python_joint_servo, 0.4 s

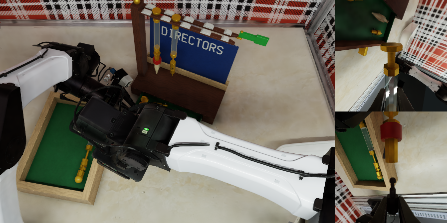R joints 66 106 96 -58 -1 90, 186 93 171, 14 34 -93, -40 -84 -37, 14. L joints -16 123 91 -68 64 -5, 324 58 124, -32 -85 -42, 15 -49 86, 14. Camera -6 0 755, 47 -4 -88, -2 -100 3
right.servo_j([1.145, 1.857, 1.672, -1.012, -0.009, 1.564])
right.gripper.move(0.014)
left.servo_j([-0.273, 2.155, 1.581, -1.194, 1.125, -0.093])
left.gripper.move(0.014)

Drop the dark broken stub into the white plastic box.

right.servo_j([1.144, 1.859, 1.679, -1.011, -0.006, 1.560])
right.gripper.move(0.011)
left.servo_j([-0.271, 2.155, 1.582, -1.203, 1.123, -0.087])
left.gripper.move(0.000)
